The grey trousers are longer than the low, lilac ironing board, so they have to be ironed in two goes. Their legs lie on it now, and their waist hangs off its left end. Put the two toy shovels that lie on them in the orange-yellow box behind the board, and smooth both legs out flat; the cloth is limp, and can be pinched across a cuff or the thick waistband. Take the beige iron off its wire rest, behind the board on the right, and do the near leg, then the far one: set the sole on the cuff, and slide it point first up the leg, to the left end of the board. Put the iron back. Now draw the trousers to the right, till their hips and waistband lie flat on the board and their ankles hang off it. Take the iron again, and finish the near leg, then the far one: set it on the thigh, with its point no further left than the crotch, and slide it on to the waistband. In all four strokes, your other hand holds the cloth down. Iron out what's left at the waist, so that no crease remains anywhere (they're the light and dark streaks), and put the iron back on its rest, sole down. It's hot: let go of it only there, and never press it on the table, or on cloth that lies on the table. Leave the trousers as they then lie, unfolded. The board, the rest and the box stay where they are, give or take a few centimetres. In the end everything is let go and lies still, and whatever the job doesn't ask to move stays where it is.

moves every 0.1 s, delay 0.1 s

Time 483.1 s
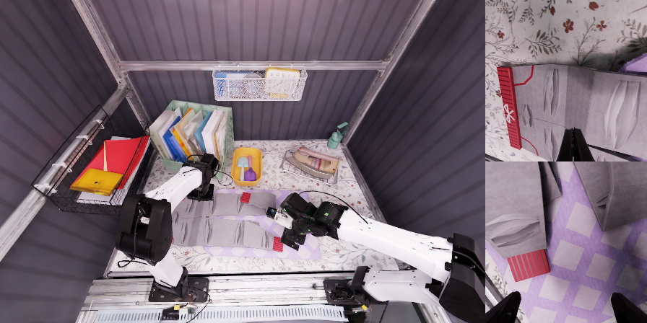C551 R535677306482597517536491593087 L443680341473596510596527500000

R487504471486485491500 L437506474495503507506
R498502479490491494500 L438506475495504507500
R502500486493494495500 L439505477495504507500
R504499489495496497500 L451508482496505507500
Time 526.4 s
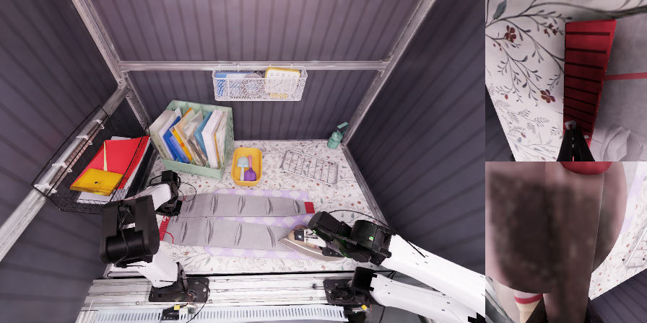C551 R568667302508589544508455589025 L410695331461592503592539495000

R496489508505501502490 L506510489497499498500
R497494505503500501490 L506510489497499498500
R498498503 L506510489497499497500
R498499502 L506510489497500497500
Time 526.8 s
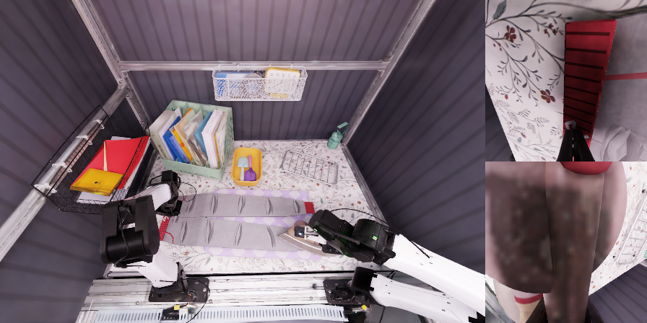C551 R567664303508588548509452587025 L410695331461592503592539495000

R498500501 L506510489497499498500
R498503501 L506510489497499498500
R497508501 L506510489497499497500
R498513501 L506510489497499497500
R499518500 L506510489497499498500
R506530488493499497490 L506510489497499498500
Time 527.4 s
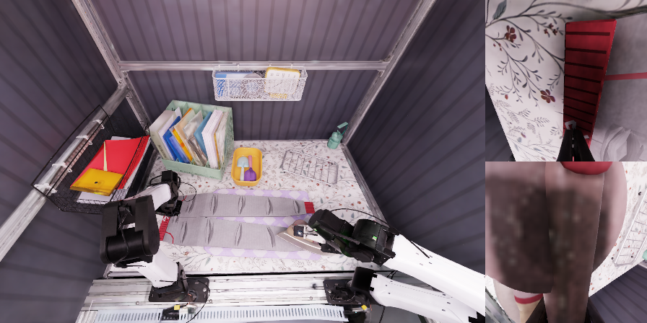C551 R566665304506587549510450586025 L410695331461592503592539495000

R512538476486498494490 L506510489497499497500
R514540471483498493490 L506510489497499497500
R495530478486498499490 L506510489497499498500
R479525484487497504490 L506510489497500498500
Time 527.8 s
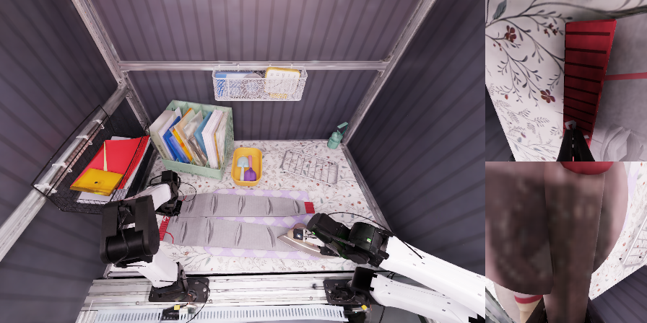C551 R567670303508588547510452587025 L410695331461592503592539495000

R479526485487497504490 L506510489497499497500
R472526487488498504490 L506510489497499497500
R465525487488498504490 L506510489497499498500
R457524487488498504490 L506510489497499498500
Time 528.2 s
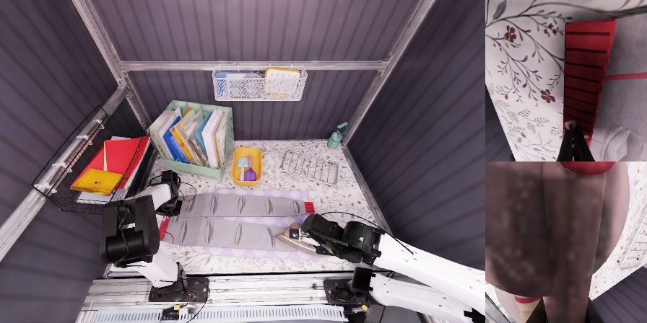C551 R563670304509587548508451587025 L410695331461592503592539495000

R454522488488499505490 L506510489497499497500
R455525487488500505490 L506510489497499497500
R457526485487500505490 L506510489497499497500
R457527485487501505490 L506510489497500497500
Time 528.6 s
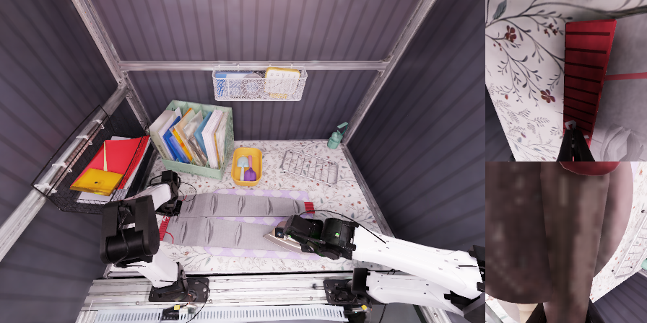C551 R551670306509587549507451587025 L410695331461592503592539495000

R457526485487501505490 L506510489497500497500
R457526485487501505490 L506510489497499498500
R457527485487501504490 L506510489497499497500
R457527484487501504490 L506510489497499497500
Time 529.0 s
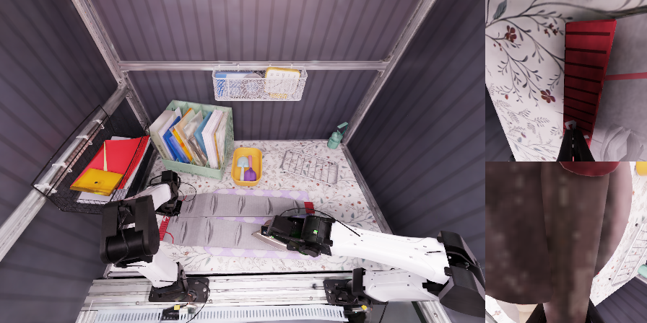C551 R539670307509587549507450586025 L410695331461592503592539495000

R458529484487501504490 L506510489497499497500
R460529484487500503490 L506510489497500497500
R460531484486500502490 L506510489497500497500
R459531484486500502490 L506510489497499497500
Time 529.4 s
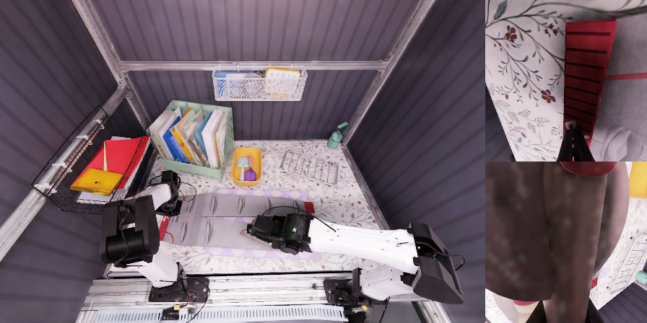C551 R527670309508586550508450586025 L410695331461592503592539495000

R460531483486500501490 L506510489497499497500
R462532482486500500490 L506510489497500497500
R464534482486501500490 L506510489497500497500
R465535482486501499490 L506510489497500497500
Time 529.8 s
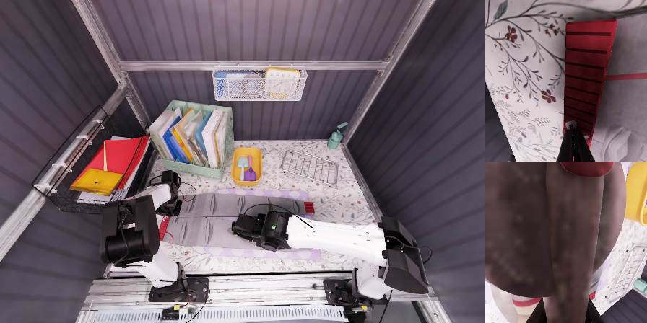C551 R514670311506586551509449586025 L410695331461592503592539495000

R466537482486501498490 L507510489497499497500
R466537482486500498490 L506510489497499497500
R466538481485500498490 L506509489497500497500
R467539481485500497490 L506510489497499497500
